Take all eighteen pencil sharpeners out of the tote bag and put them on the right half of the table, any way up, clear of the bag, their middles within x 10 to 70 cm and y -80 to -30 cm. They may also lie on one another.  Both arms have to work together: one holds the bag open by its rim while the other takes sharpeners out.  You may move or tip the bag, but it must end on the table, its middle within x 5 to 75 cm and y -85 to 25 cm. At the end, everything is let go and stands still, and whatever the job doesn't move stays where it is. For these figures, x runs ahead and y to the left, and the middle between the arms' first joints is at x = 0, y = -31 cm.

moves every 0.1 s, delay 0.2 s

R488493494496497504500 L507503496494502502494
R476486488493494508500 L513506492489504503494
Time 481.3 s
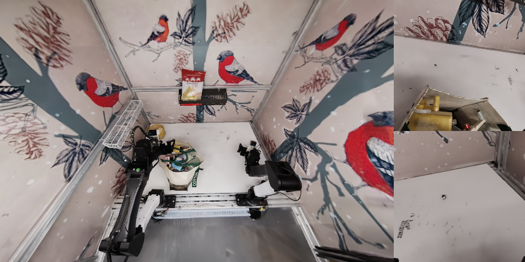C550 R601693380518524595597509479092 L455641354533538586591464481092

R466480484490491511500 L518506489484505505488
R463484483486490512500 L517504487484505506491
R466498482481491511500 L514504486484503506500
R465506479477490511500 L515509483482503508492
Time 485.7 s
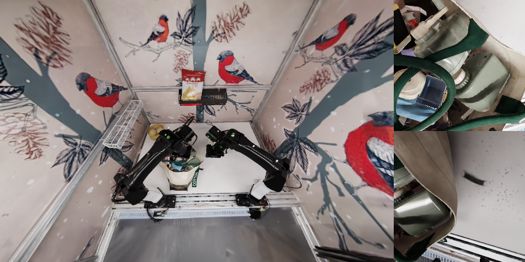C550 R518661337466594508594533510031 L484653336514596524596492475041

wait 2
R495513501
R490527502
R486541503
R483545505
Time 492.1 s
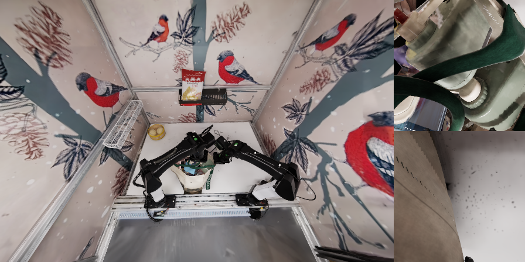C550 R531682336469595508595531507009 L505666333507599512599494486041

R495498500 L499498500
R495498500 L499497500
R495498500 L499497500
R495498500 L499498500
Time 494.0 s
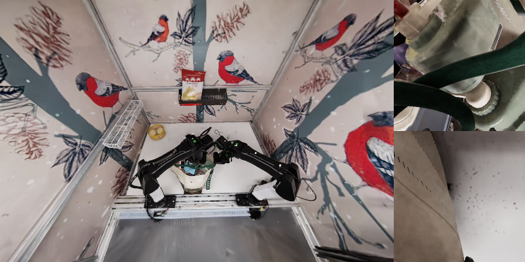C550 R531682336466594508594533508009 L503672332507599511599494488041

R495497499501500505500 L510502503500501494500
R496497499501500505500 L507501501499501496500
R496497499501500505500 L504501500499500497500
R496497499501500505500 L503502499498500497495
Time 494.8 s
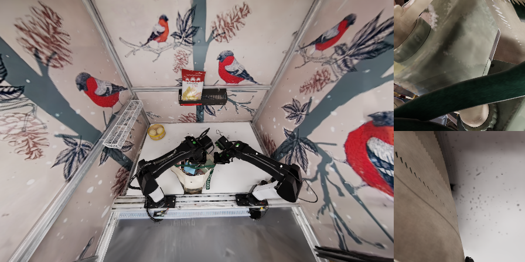C550 R531682336464593509593536508009 L505675333513599510599489489035

R496498499501500504500 L500500500500500500490
R496498499501500504500 L500500500500500500490
R496498499500500504500 L500500500500500500490
R496497499500500504500 L500500500500500500491
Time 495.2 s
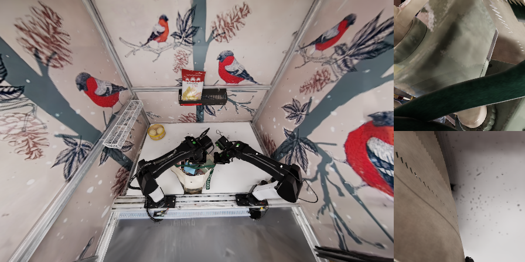C550 R531682336464593509593536508009 L505675333513599510599488488022

R496498499500500504500 L500500500500498500492
R497498498500500504500 L500500500500497500492
R497498498500500504500 L500500500500497500495
R497498498500500504500 L500500500499498500495
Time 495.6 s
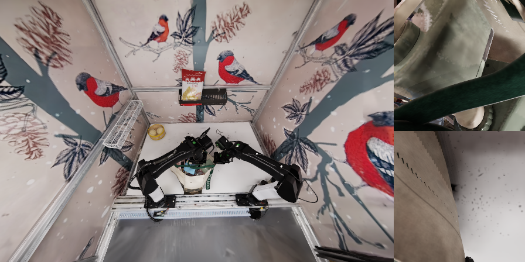C550 R531682337463592509593537508009 L505675333514599510598488486016

R498498498500501503500 L498485500500497498505
R498499498500501503500 L497470500501497496500
R498499498500501503500 L491457501503497494500
R499499498500501503500 L486451501503498493500
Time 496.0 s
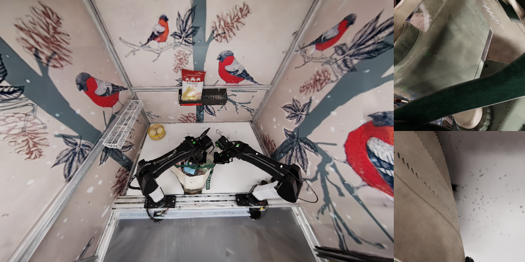C550 R530682337462592509592537509009 L505674333514598510598487487016

R499499498500501503500 L481452501504499493500
R499499498500501503500 L485463501503500496500
R499499498500501503500 L481467502505501496500
R499499498500501503500 L477467504506502495500
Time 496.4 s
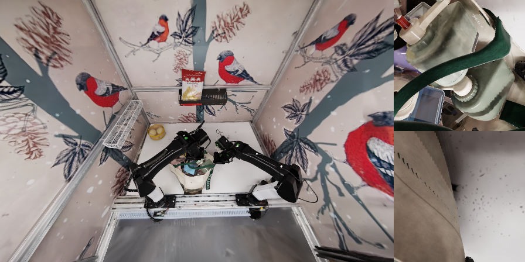C550 R530682337462592509592537509009 L502660334522597513597479491016

R499499498500501503500 L472462506508502494500
R499499498500501503500 L477465506509503494500
R499499498500501503500 L476468508512503494500
R499499498500502503500 L473470511515502494500
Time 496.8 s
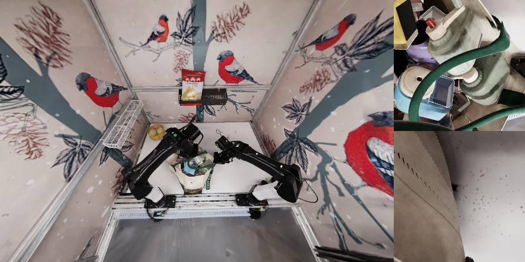C550 R530682337462592509592537509009 L495651334527595515596473495016

R499499498499502503500 L468468513518502492500
R499499498499502503500 L464469515520503494500
R499499498499502503500 L463472518521504496500
R500499498499502502500 L463474521522504499500
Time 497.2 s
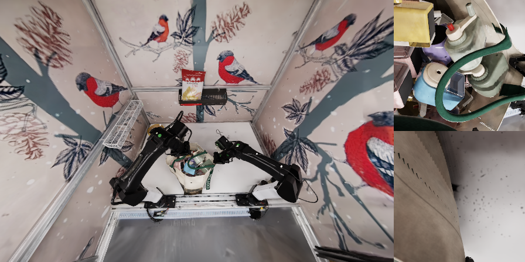C550 R530682337462592509592537510009 L484644334533592521594467498016

R501500498499502502500 L463477524524507503500
R501500498499502502500 L460478527526509506500
R501500497499502502500 L458479530528511509500
R501500498499502502500 L457483533530510511500
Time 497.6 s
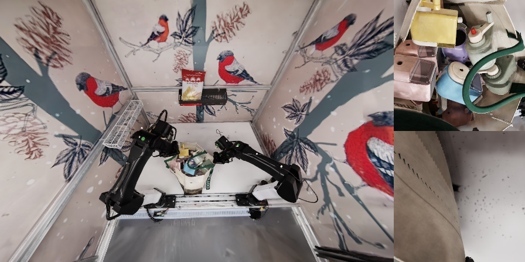C550 R530682337461592509592538510009 L471642333535590524593464501017

R501500498 L456487535533509512500
R502500498 L454490537534507514500
R502500498 L460489539533507515500
R502500498 L466488540531507516500
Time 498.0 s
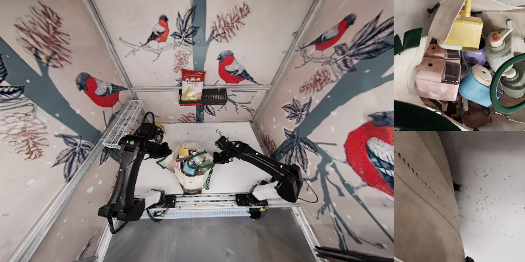C550 R529682337461591508592539510010 L459643332534589531593464501017

R502500498500502501526 L475485541528508516500
R502500498500502501526 L480483540526508515500
R506503499498506499517 L483481539525508515500
R510505505497511497500 L484482538524507514500
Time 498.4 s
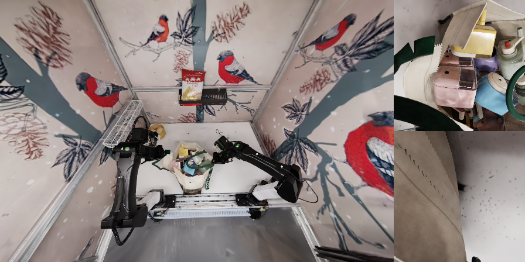C550 R528681336458590508590541517026 L453645333533586538594465499017

R511505508498513496500 L484481538524507514500
R510504507498512496500 L484481538524507514500
R509504506498511497500 L485481537523506514500
R508503505498508497500 L486481535522505513534
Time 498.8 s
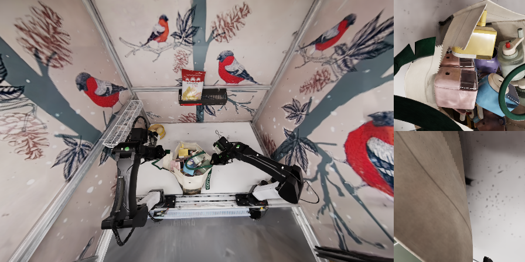C550 R527681334456590506589542518035 L452645333533586539594465498018

R505502503499505498500 L487482533520504512534
R503501501499503499500 L494486523513503506520
L504494508504503499500
L508501499498503496500
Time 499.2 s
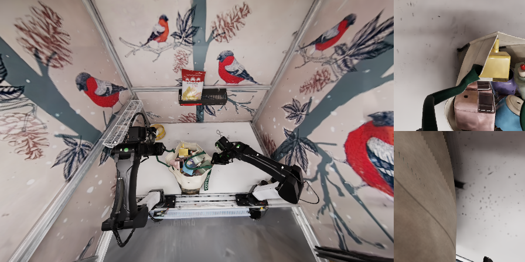C550 R529681335458591508591541510035 L447641342522581554598481490050

L509505494495502495500
L502492491496502494500
L495478488498501494500
R503485499 L492473487499501495500
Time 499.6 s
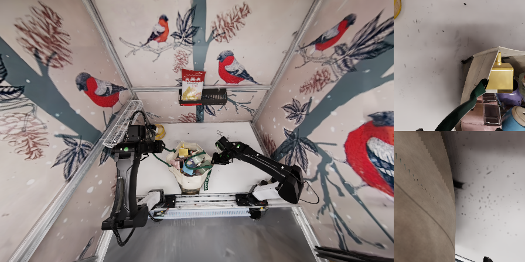C550 R529682335459591508591540509035 L446639345521579558598483487050

R506470498 L496480485498503496500
R497458495502496499500 L504495485495504496500
R487452492504493499500 L507505487493504496500
R482456488504491497500 L508508489493503496500
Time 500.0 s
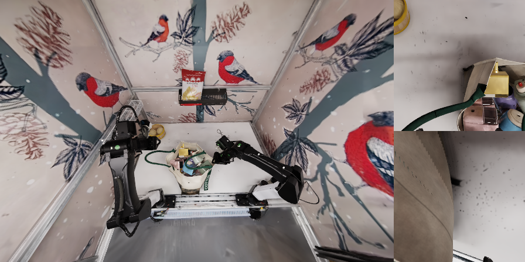C550 R530680335460591507592539508035 L442630345521575562598482489050

R486476487501493496500 L506507491495502497500
R481488488500494494500 L506505492496501497500
R474493487501494493500 L505505492496501497500
R462488486503492494500 L505504493497501497500
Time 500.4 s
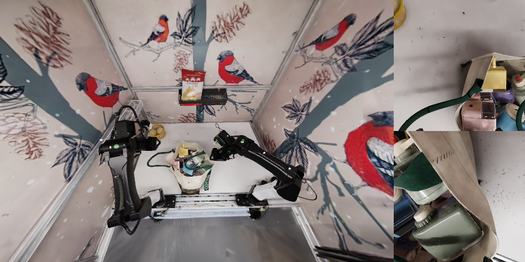C550 R525664333459590511590539517035 L442630343523577560597481487050

R459485487505492496500 L506513494493501498496
R461485488506494496500 L507522495490502500500
R462486489506495496500 L507530495487502501500
R461487489507496495500 L505534495486501502494
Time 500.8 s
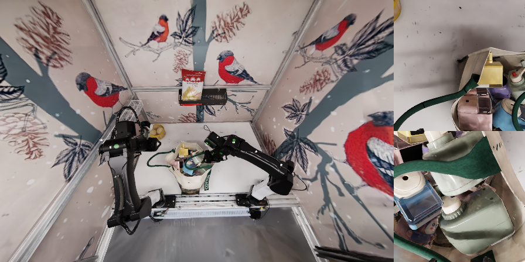C550 R513660329462592510590534527035 L444631342525578557597479486048

R462489489507497495500 L502533496486500503495
R466491490506497495500 L501531497487499503500
R476494492505498496500 L499525498489498503500
R482496494504499496500 L499525499490498503495
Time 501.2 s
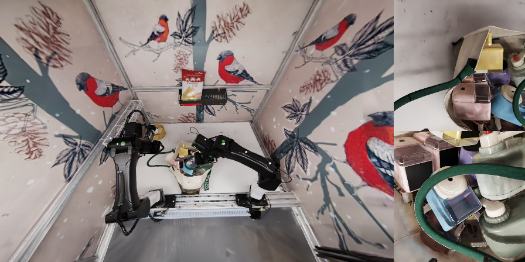C550 R500655324464592514589530535035 L447640340528585545596477484043

R486497495503500496500 L499524499490498504495
R484497495503500497500 L500524499490499504500
R486499495502499497500 L499521500491498504500
R489501495502499497500 L498518500493498504500
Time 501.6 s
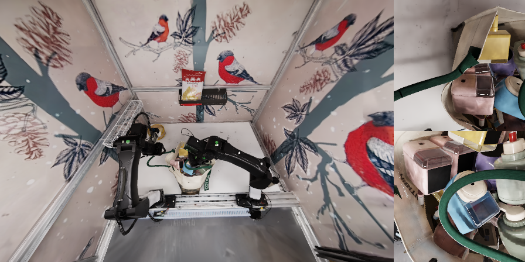C550 R493652323465592517589527537035 L448646339528589536596476484038

R491501495502499498500 L497516500494498503500
R492501496 L497513501495498503500
R494502497 L497513501495498503500
R494502498 L498514501495498503500
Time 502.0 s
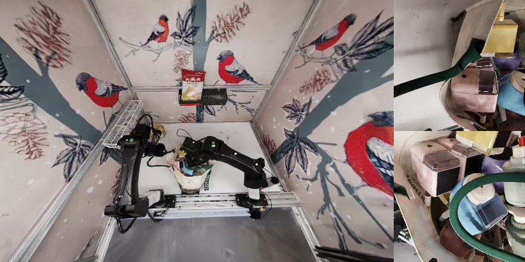C550 R491651322466592518589525539035 L449650338527591531596477485038

R495504498 L498515501495498503500
R495504498 L497512502496498503500
R494503498 L497508503497498503500
R494503498 L496506503498498503500
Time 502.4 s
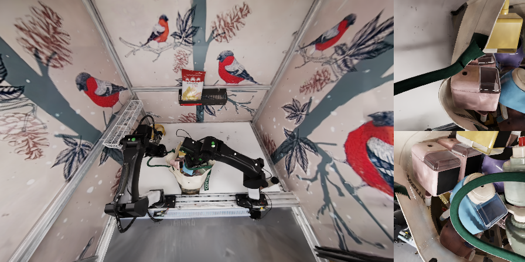C550 R491651322467592519589524539035 L449653337527593527596476486038

R495503498 L497506503499498503500
R497502498 L496505503499498503500
L496505503499498503500
L497504502
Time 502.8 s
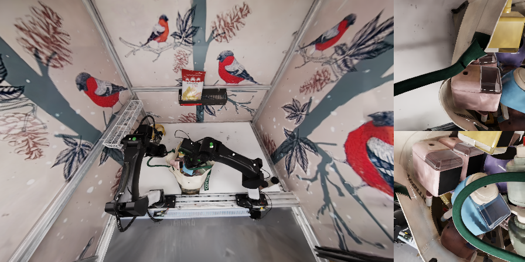C550 R489652321467593519589523539035 L449653338526593526596477486038

L498504502
L499502501
hold
hold
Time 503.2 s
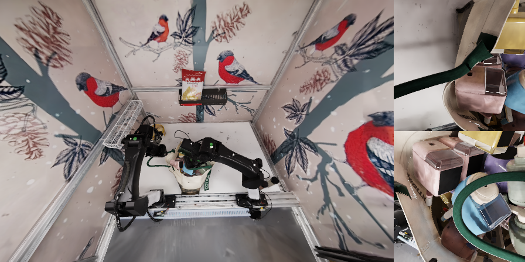C550 R489652321467593519589523539035 L449654338524594526597479488038

hold
hold
R494513501502501496500 L498515498500498500500
R488527501503501492500 L496529496500496500500
R484540503504502491500 L496540497501494500500
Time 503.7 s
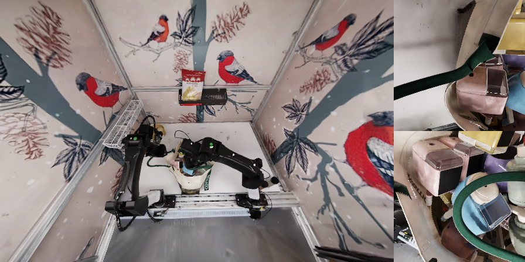C550 R489652321467593519589523539035 L448654338523594526597479488038

R483544506504502492500 L496537502504494500500
R485542509505503493500 L497535508506494500500
R486537512504502497500 L500530514506495500500
R487535512503501499500 L502527517506497500500
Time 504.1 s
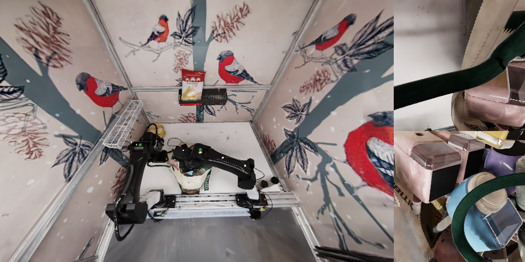C550 R485664321477595522591513539035 L448669335523595522597479493038

R492524509 L502514514505498500500
R495512504 L501505509504499500500
R499505499 L500498505503499500500
R501504498 L500498502
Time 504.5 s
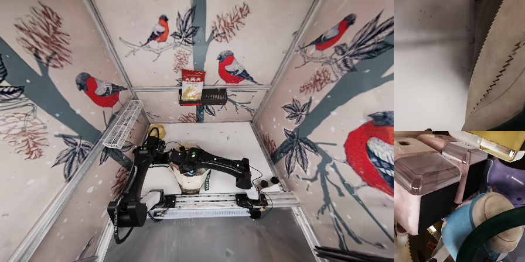C550 R482674324480594527592509538036 L448678338522594525598479495038

R503504498498500499495 L500499501501500500495
R503504498498500499495 L500499500501500501495
R503504498498500499490 L500499499501500501490
R503503497498499499490 L500499499501500500490
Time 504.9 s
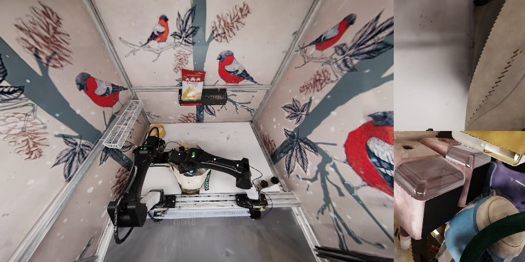C550 R481674325479594527592510538033 L448678339522594527598479496035

R504502497498499499490 L499499499500500500490
R503501497499499499490 L499500499500500500490
R503500497499499499490 L500500499500500500490
R501500496499499499491 L500500499500500500491
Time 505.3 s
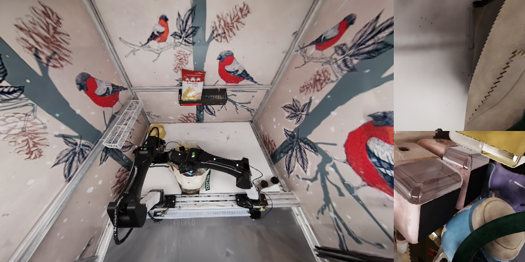C550 R481675325479594528592510537021 L449678339521594528598479495023

R501499496499500500492 L499500499500500500493
R500499497499500500495 L499500499499500500494
R500499497499500500505 L498501499499500501495
R500499497 L499501499499500501495
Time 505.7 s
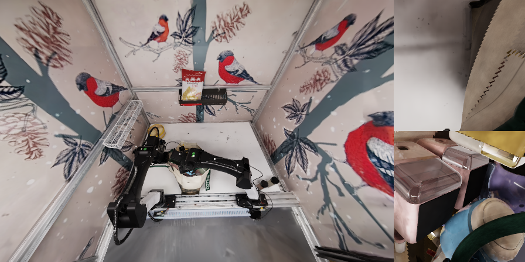C550 R481675325479594528592509539016 L449678339523593528597478495012

R500499497 L499501499499500501495
R502484498497502503500 L497503499499500495505
R503470498495504505500 L494504499498499488500
R508457499494504507500 L494506499498500484500
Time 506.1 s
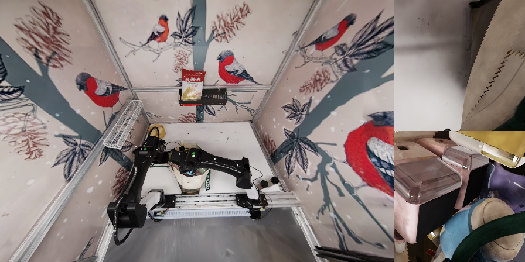C550 R481675325479594527592509539016 L449678339523593528597477495011

R513454500495504508500 L494506499498500483500
R518459501494504507500 L494506500498500484500
R516466500495503506500 L495505500499500488500
R521459503497504509500 L494504500499500491500
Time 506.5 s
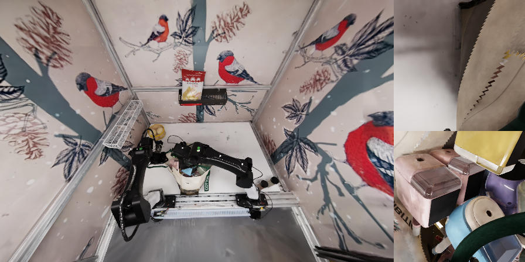C550 R483664326474593524591516537016 L448678339539588527592461495011

R526455506498503511500 L494504500499500492500
R530450508499503513500 L493505500499500492500
R526456507500503512500 L494504500499500493500
R527462507501502511500 L495503500500500496500
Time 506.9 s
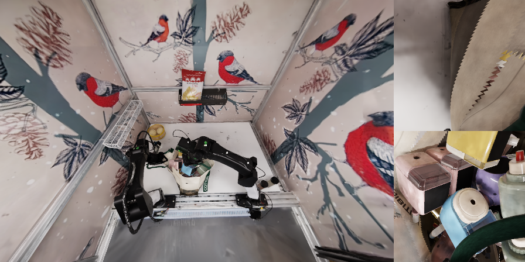C550 R489656327470593520592522534016 L447679339549583526586450496011

R530465508501502510500 L498502500
R536463512501502510500 L498502500
R539462515503502511500 L496503501
R542469516504501509500 L495503501
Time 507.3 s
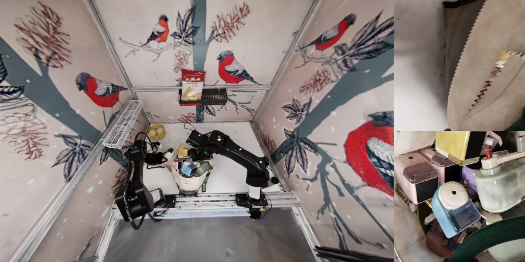C550 R497649328466593518591527531016 L447679339554580526584445496011

R543476518504501507500 L496503501
R542482520505500505500 L496502501
R542488521506499503505 L496502501
R543493521506499501500 L496502501
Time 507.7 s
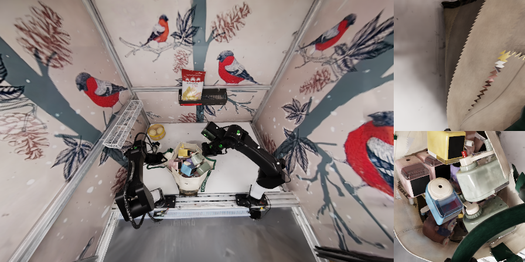C550 R511641331459590515589536527014 L447679339555580526583444496011

R543498522508500503500 L496502501
R544501523510501504500 L496502501
R543504526512503505500 L496502501
R527500525513501504500 L496502501
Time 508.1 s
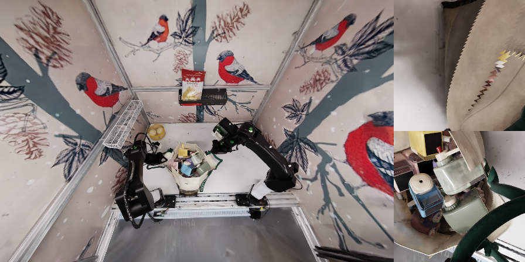C550 R525642333458590512589539523013 L447679339555579526583444496011

R513496524514499503500 L496502501
R504492523515498501500 L496502501
R503493522514498500500 L496502501
R503493522514499499537 L496502501
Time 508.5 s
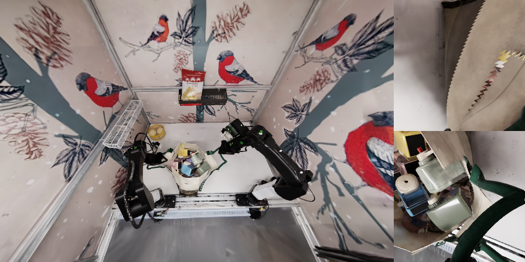C550 R533644334454588512588543519013 L447679339555579526583444496011

R503493522514499499537 L496502501
R503493520513500499521 L496502501
R503493519511501500500 L496502501
R502494516509501500500 L496502501
